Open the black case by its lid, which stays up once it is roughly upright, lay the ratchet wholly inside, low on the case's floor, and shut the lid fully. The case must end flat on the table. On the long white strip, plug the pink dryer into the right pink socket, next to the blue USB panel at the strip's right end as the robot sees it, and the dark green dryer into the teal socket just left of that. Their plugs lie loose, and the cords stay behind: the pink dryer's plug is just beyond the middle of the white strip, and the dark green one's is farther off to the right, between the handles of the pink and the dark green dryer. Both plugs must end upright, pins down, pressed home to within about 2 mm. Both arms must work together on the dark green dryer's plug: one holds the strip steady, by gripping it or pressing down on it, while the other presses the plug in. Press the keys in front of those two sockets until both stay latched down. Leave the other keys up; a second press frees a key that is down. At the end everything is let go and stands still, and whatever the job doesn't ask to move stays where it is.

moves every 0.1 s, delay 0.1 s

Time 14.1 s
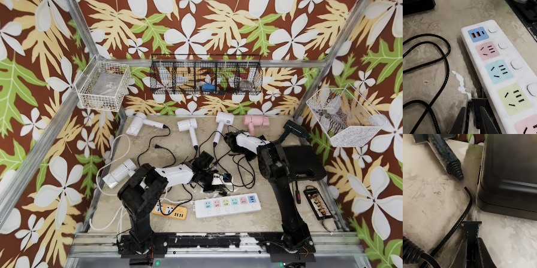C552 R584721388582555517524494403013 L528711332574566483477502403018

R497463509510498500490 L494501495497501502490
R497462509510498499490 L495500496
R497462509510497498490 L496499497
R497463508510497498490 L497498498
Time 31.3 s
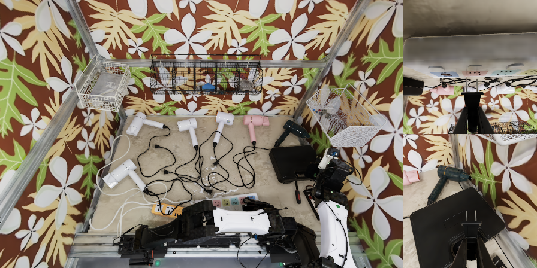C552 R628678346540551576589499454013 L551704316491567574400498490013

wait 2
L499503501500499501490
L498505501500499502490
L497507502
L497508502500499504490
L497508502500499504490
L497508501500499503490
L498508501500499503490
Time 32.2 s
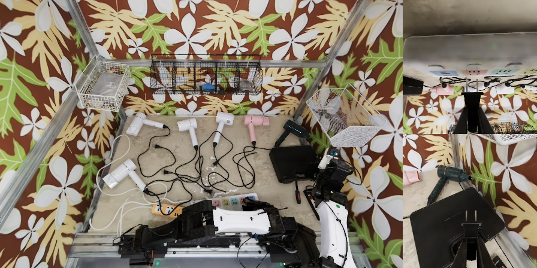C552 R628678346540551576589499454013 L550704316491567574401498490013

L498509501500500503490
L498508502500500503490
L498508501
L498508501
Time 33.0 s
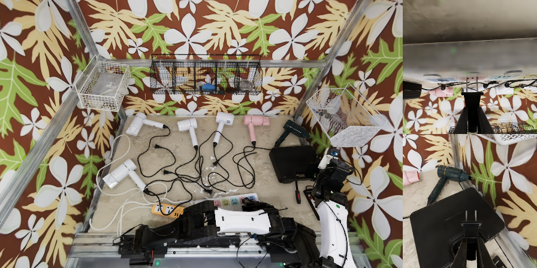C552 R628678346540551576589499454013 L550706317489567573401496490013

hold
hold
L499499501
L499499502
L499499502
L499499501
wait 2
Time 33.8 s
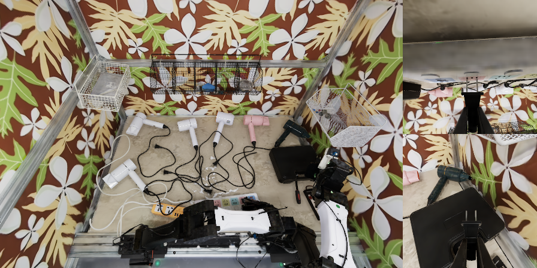C552 R628678346540551576589499454013 L550706317489567573401495489013

hold
L501498500
L501498500
L501498500
L501498500
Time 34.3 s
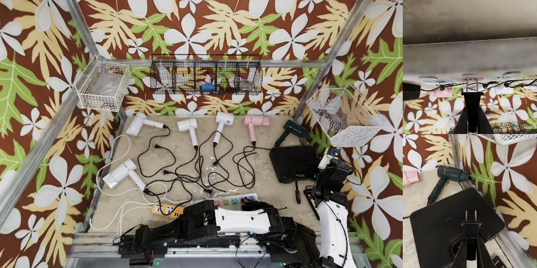C552 R628678346540551576589499454013 L549707317489567574401494490013

L501498500
L500497500
L500497499
L500497499
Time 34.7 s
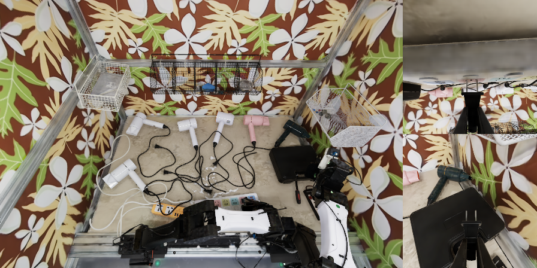C552 R628678346540551576589499454013 L549707317489567574401495490013

L500496500
L500497500
L500497500
L500497500
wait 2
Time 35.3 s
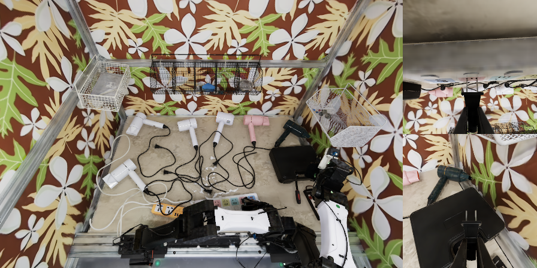C552 R628678346540551576589499454013 L550706317489567573401496490013

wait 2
L500501500500499501490
L500503500
L501504500
L501508500
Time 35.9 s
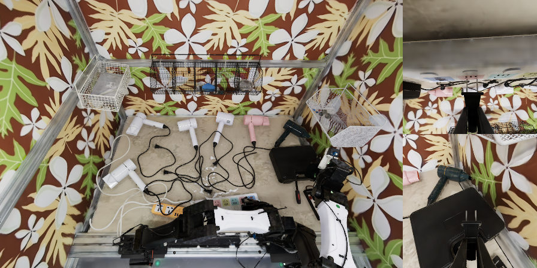C552 R628678346540551576589499454013 L549706317489567573401495490013

L501508500
L501508500
L501508500
L501508500
L501508500
L501507500
L501507500
L501507500
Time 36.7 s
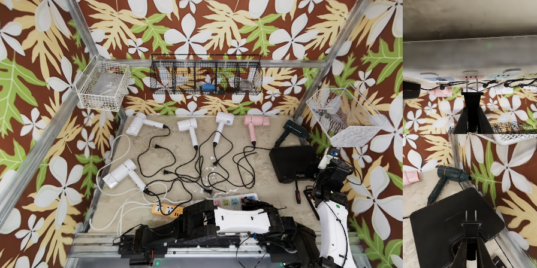C552 R628678346540551576589499454013 L549706317489567573401495489013

L501505500
L501503500
hold
hold
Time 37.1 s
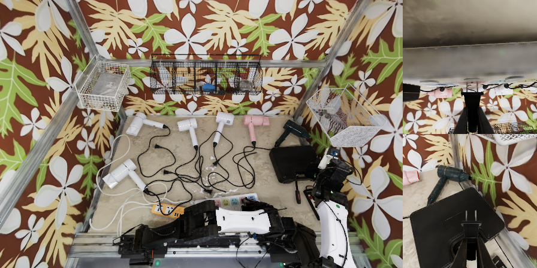C552 R628678346540551576589499454013 L550708317488567573401495489013

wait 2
L498505499499500501490
L497511498498499500490
L495519496497499502490
L494526495496499503490
L494526494496499504490
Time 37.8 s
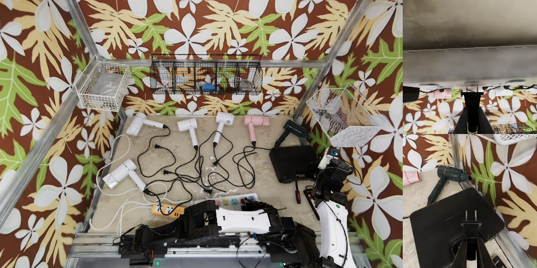C552 R628678346540551576589499454013 L550709317488567573401495488013

L493528494495499505490
L492532493494500506490
L492534492494500507490
L491537492493500508490
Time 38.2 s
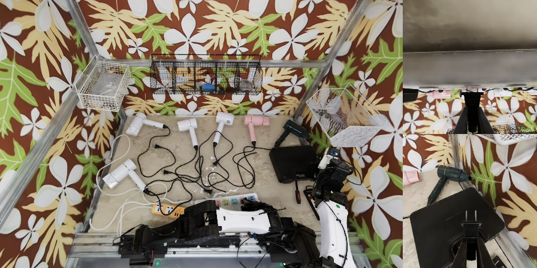C552 R628678346540551576589499454013 L550709317488567573401497487013

L491537492493500508490
L490539491492500508490
L490542491491500508490
L489545490491500509490
L489546490491500509490
L489546490491500509490
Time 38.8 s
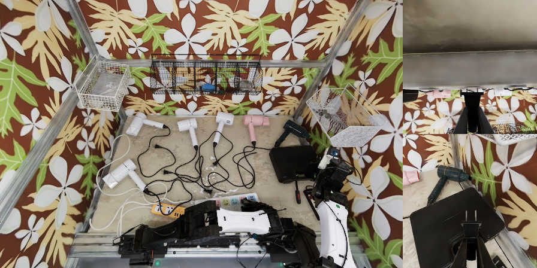C552 R628678346540551576589499454013 L550709317488566574401496487013

L489545490490500508490
L489545490490500508490
L489545490490500508490
L489542491490500509490
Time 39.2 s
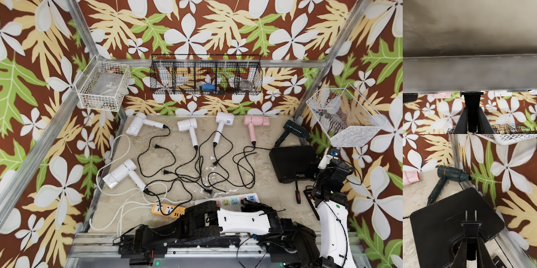C552 R628678346540551576589499454013 L550710317488566574401497487013

L489541490490500509490
L489541490490500510490
L489541490490500510490
L489541490490501510490
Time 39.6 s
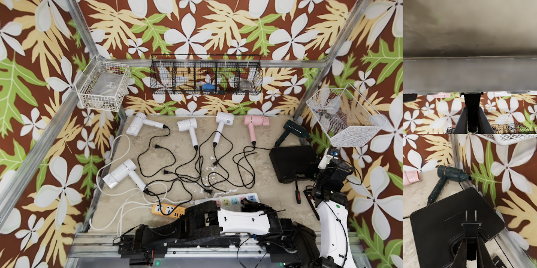C552 R628678346540551576589499454013 L550711317488566574401498487013

L489541490490501510490
L489541490490501510490
L491534492491501508490
L492527494493501507490
L494520495495501505490
L496514497496500504490
L498507498498500503490
L500500500500500501490
L499500500500501502522
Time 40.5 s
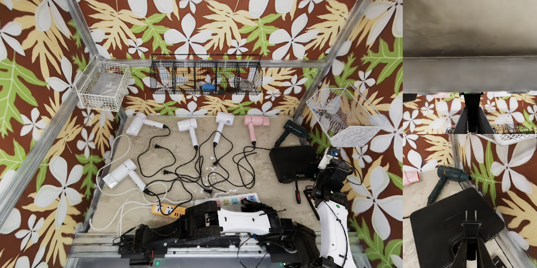C552 R628678346540551576589499454013 L550711317488566574401498486013

L498501499499501502522
L498502499499501502518
L498501500
L498501500
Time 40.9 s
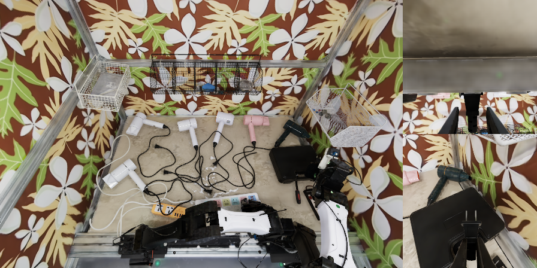C552 R628678346540551576589499454013 L550711317488566574401498486034

hold
hold
hold
L497491498
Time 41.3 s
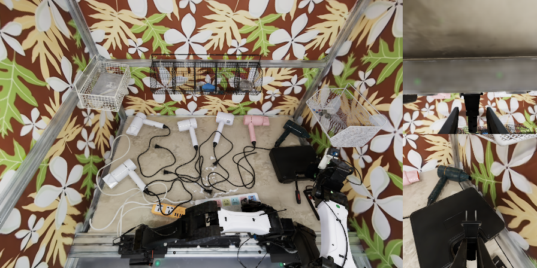C552 R628678346540551576589499454013 L550711317488567574401497487034

L496482497
L493474496500499500505
L491467495499498497505
L482467495497494492526
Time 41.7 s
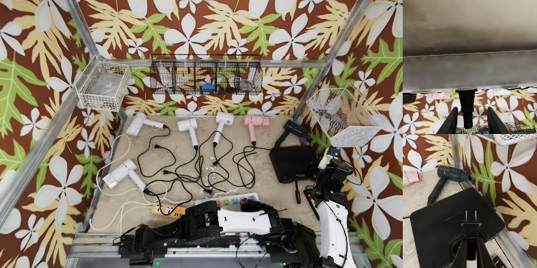C552 R628678346540551576589499454013 L548709317486566573401493487037

L473467495494489487524
L469472495492485484525
L471480497491483482513
L476489498490481482510
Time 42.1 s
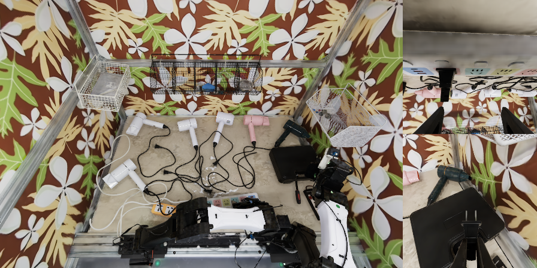C552 R628678346540551576589499454013 L541703316485571568402500478070

L481494497489480481500
L486495495489480479505
L487494494489479478500
L489493494489480478505
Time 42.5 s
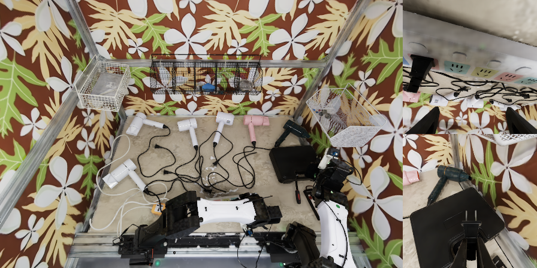C552 R628678346540551576589499454013 L532703316482580557409508460078

L493492495491482479500
L495493495492485481500
L500493496495489485500
L501493496495490486500
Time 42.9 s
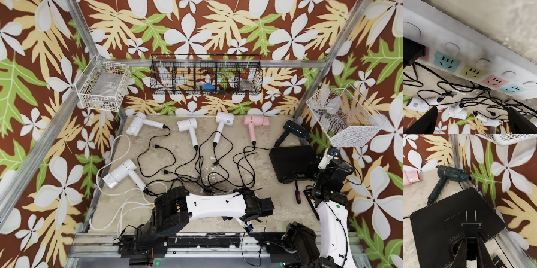C552 R628678346540551576589499454013 L528703315485587547418515445082

L500493497495490486500
L496493497494489486500
L497491498495489486500
L501491498497492488500
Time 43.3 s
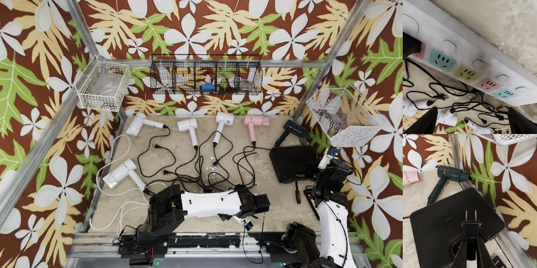C552 R628678346540551576589499454013 L526703315487590541424518437082

L504492498499495490500
L505492498500497492500
L505492499500497493500
L505491499500498493500
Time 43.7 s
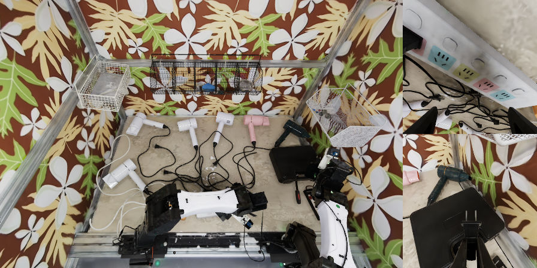C552 R628678346540551576589499454013 L525703314489592538428519434082

L505491499500498494500
L504491500501498495500
L502494500501499496500
L502498500
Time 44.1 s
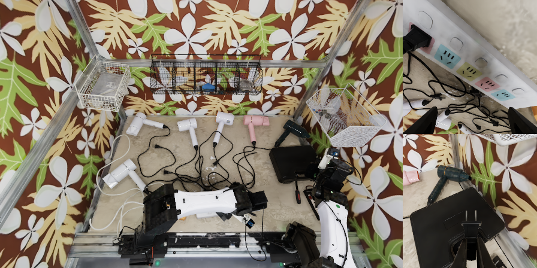C552 R628678346540551576589499454013 L526701314492592538430522432082

hold
hold
hold
R486501497493498501490 L494502499497495497507
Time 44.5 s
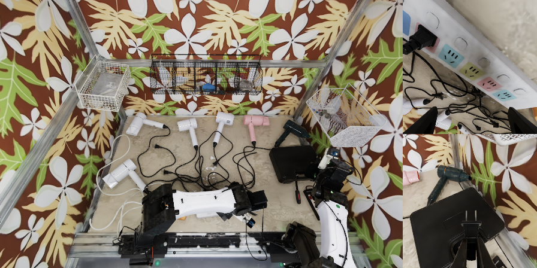C552 R628678346540551576589499454013 L526701314494592539431524432082

R471503493486495503490 L489502498493490493507
R471504492486495503490 L489501499493490492500
R470510486482497504490 L491499500492488489500
R468518482478498504490 L493500498492487487500
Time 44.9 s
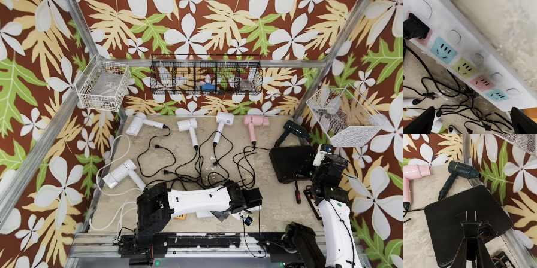C552 R619675347534556575592497461013 L523701314495594534437524426088

R473517484480498503490 L494502497492489490500
R473516482479499503490 L494502497492488488507
R472519479476500503490 L494502498491486487507
R474517482479499503490 L495502498492488489500
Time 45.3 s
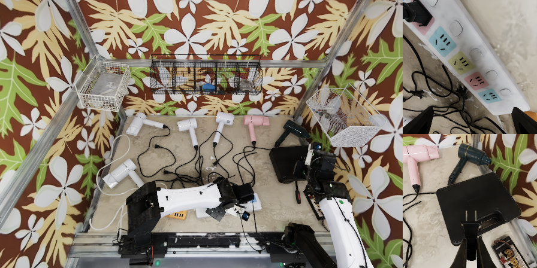C552 R609676345528568568594494468013 L519702314501596527449524417093

R473516481478499502490 L493502498492487488500
R473517478476500502490 L492504497491487486500
R476512481480499501490 L491505497492489489500
R475512480479500501490 L491504498491488487500
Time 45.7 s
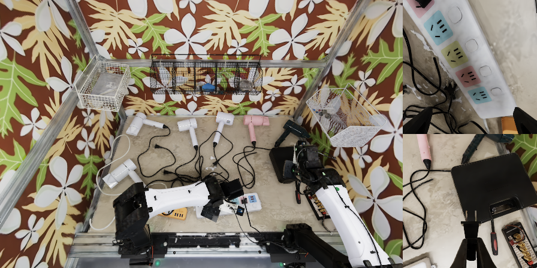C552 R597678343520581555597492477013 L513703313507598520464521409094

R473514477477499501490 L492506498491487485500
R476512480480499500490 L492506498492489488500
R475513478479499501490 L492505498492488487500
R472513476477498501490 L494506499491488485500
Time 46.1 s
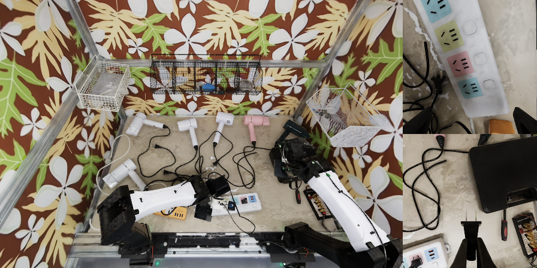C552 R587680340516589542598490483013 L507705313515598514478517404094

R476512479480498501490 L494507499492490488500
R474514478478498501490 L494506499492489487500
R472516475476497501490 L495505499492488485500
R474514477479497501490 L494505499493490487500
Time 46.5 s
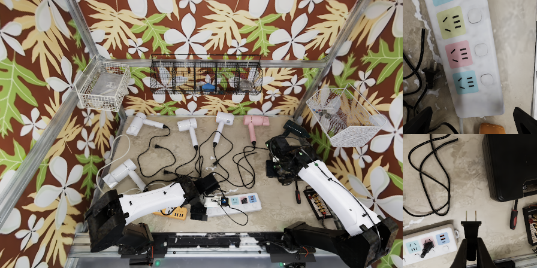C552 R577682338513595528599490489013 L502708312524597509493511401094

R471517476478497501490 L496505499493489487500
R471517473476497501490 L499506500492489485500
R474515476478497500490 L499507500493490487500
R472518475477497500490 L504510501495494490500
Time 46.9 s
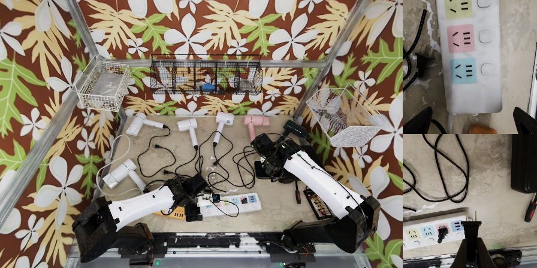C552 R566685335508599513600492497013 L497711312533594506507504400094

R471518473476497500490 L512512501497498492500
R474515474478497500490 L513512502498499494500
R473516474476496499490 L513516503499499496500
R472516472475496499490 L515518504500500496500
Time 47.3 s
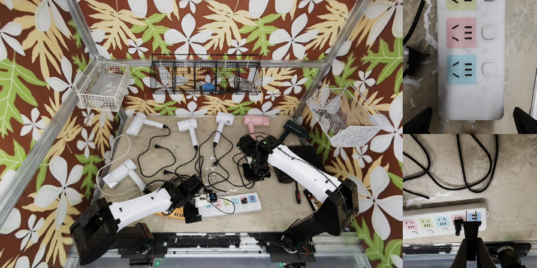C552 R555690332505600497600495503013 L497715311537593504512500401094

R476514474477496499490 L515517504500500497500
R477515472477496499490 L512511504
R481512472477497498490 L511504503501501497500
R481510474478496498490 L508501502501502497500
